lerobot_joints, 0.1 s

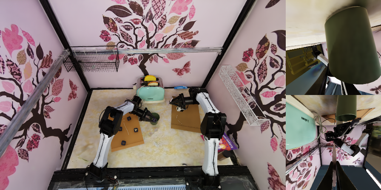R joints 2 138 126 -80 -79 88, 457 -123 211, -4 98 -20, -100 -4 1, 9. L joints -19 134 96 -44 74 -87, 371 4 99, -28 -92 -29, 92 -34 21, 30. Camera -85 39 907, 65 5 -76, 8 -100 0
{"right_j1.pos": 2.0, "right_j2.pos": 137.7, "right_j3.pos": 125.8, "right_j4.pos": -80.5, "right_j5.pos": -78.5, "right_j6.pos": 88.2, "right_grip.pos": 10, "left_j1.pos": -19.0, "left_j2.pos": 133.5, "left_j3.pos": 95.9, "left_j4.pos": -43.9, "left_j5.pos": 73.7, "left_j6.pos": -86.9, "left_grip.pos": 32}

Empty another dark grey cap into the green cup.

{"right_j1.pos": 2.0, "right_j2.pos": 137.7, "right_j3.pos": 125.8, "right_j4.pos": -80.5, "right_j5.pos": -78.5, "right_j6.pos": 88.2, "right_grip.pos": 0, "left_j1.pos": -18.9, "left_j2.pos": 134.5, "left_j3.pos": 96.9, "left_j4.pos": -45.4, "left_j5.pos": 82.2, "left_j6.pos": -85.8, "left_grip.pos": 21}
